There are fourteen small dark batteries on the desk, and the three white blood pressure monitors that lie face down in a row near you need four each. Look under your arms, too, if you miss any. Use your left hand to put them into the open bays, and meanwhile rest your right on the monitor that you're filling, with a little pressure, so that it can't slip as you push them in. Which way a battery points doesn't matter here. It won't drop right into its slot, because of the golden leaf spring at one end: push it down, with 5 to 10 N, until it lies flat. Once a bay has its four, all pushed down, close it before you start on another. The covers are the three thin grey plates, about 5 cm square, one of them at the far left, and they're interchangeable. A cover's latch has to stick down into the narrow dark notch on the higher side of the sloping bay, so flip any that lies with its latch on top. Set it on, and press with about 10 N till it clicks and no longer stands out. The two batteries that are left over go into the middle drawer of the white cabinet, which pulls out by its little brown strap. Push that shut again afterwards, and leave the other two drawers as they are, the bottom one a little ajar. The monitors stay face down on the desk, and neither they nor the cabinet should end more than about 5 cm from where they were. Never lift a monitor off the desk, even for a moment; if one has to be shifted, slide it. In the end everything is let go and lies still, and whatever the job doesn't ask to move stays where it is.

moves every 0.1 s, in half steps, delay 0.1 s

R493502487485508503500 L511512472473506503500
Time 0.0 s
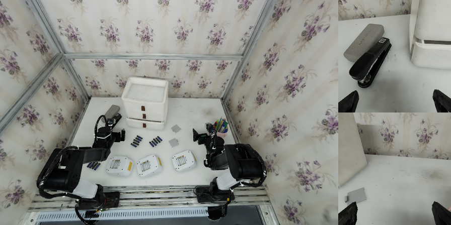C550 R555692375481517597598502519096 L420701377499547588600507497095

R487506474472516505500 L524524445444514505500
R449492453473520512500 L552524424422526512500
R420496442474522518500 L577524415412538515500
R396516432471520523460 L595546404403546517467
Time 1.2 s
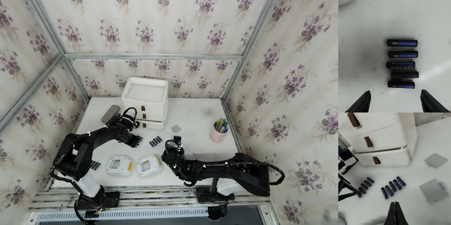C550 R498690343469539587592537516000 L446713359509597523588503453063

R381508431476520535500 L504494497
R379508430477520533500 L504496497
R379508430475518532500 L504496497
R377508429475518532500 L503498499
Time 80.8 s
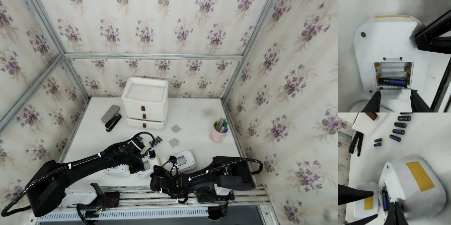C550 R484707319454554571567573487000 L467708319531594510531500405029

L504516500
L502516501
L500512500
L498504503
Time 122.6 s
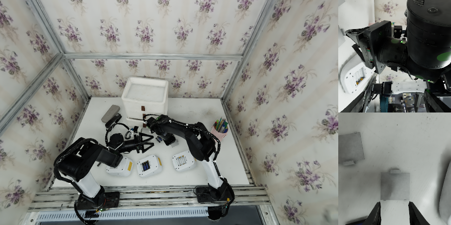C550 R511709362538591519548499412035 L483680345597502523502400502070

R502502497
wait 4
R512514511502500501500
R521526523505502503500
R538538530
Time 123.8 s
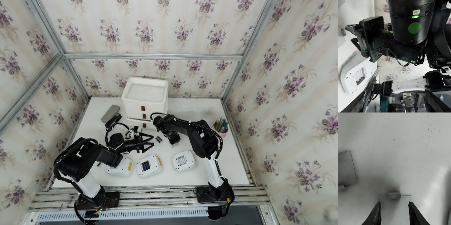C550 R520715366539591516543498410035 L483680345597503523502400502070

R504512505
R498506503
R498506499
R498506499
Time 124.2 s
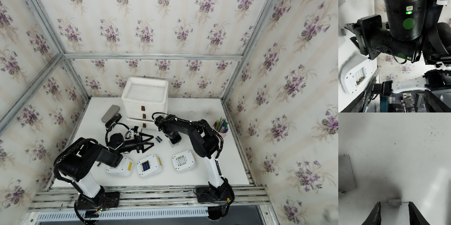C550 R521716367538591517544498410035 L483680345597503523502400502070

R499506497
R499514502
R498520503502500501500
R499524502
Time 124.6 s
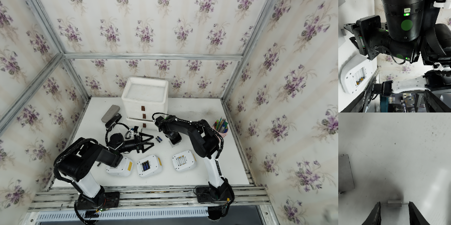C550 R521717367538591518545498411035 L483680345597503523502400502070

R501528498501500498500
R502524497
R501518498
R501516498
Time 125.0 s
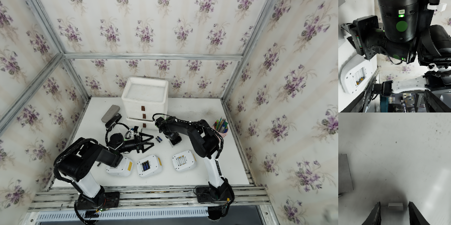C550 R521718367538591519545500411035 L483680345597502523502400502070

R502516497
R502516497
R500514496
R500514496
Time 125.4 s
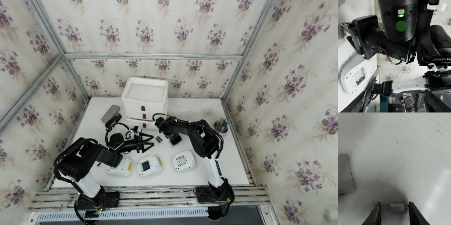C550 R521719367538591519545500411035 L483680345597502523502400502070

R500510496
R499504497
R499502497
hold
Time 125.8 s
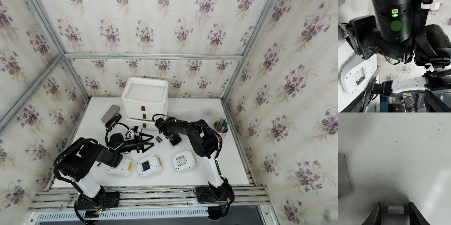C550 R521720367539590519545499411035 L483680345597502523502400502070

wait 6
R499502497497500501476
R499502497497500501476
R499502497497500501486
R499502497497500501494
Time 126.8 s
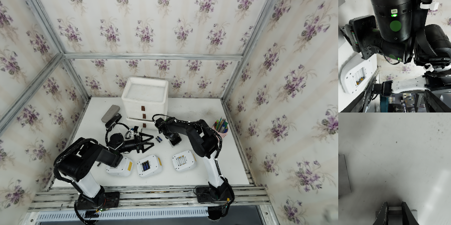C550 R521720367539590519545499411018 L483680345597502523502400502070

R499502497497500501494
R499502497497500501494
R497488501499500502504
R495472504501500503500
R483458509507492516500
R472444517517486528500
R460428519527476545500
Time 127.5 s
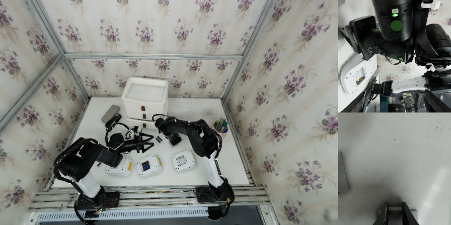C550 R520720366537591517546498411018 L483680345597502523502400502070

R449410522536468559500
R442406522541462566500
R435410526542458567500
R436418524542456567500
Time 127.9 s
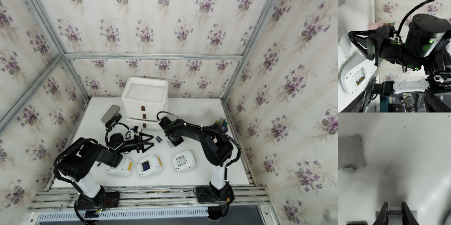C550 R517713364516595527554515417018 L483680345597502523502400502070

R438418525542456567500
R437412527544456568500
R434402527548456570500
R435396526549456571500
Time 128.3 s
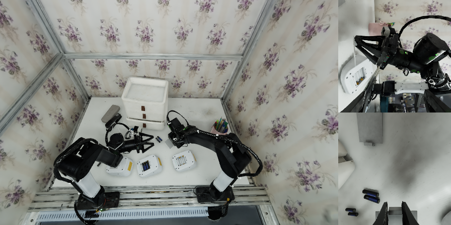C550 R512708361483592536561539431018 L483680345597502523502400502070

R437392522552454571500
R438388520554454571500
R439382519556454572500
R442376518559454574500
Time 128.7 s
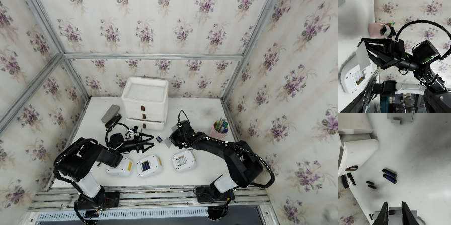C550 R506702360447575540555566449018 L483680345597502523502400502070

R444368514562454574500
R447362509566454574500
R449358506569454573500
R456368501566456571500
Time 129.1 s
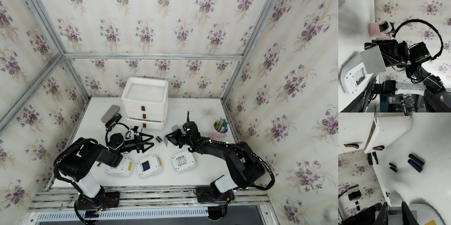C550 R500694359421549537539587468018 L483680345597502523502400502070

R462376495560460568500
R465388492553466562500
R468394491549472555500
R475418491537480544500
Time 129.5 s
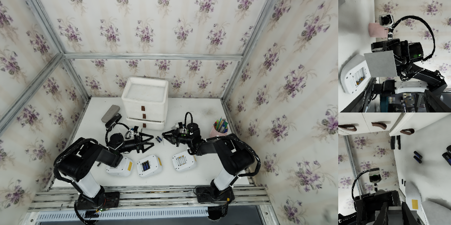C550 R494689359407524528520597483018 L483680345597502523502400502070

R480440487527486534500
R490444490523492524500
R496442491524496518500
R498442495525498516500
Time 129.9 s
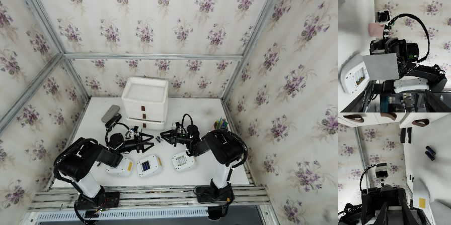C550 R491688359403510521508599487018 L483680345597502523502400502070

R502446497524500514500
R502450497523500513500
R502456497522500510500
R501458498520500509500
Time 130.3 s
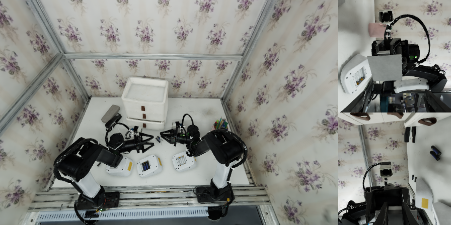C550 R491686358403508521505599489018 L483680345597502523502400502070

R501462498517500507500
R501468498515500506500
R501476498511500504500
R500488500506500501500
